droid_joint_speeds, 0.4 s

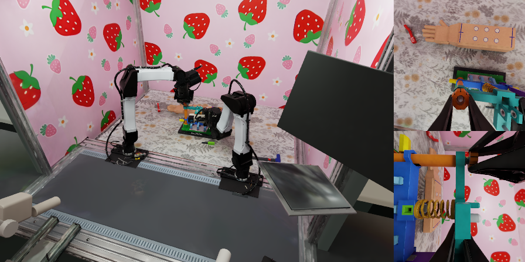R joints 50 98 23 75 17 -91, 307 -27 158, 85 53 0, 0 0 100, 14. L joints -46 97 88 -65 -24 -51, 303 89 187, 48 8 -88, 15 -99 -1, 26. Camera -871 -350 872, 78 25 -58, 30 -95 0

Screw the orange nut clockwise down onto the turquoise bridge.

[0.00, 0.00, 0.00, 0.00, 0.00, 0.00, 0.99, 0.12, -0.20, -0.23, 0.25, 0.28, 0.73, 1.00]
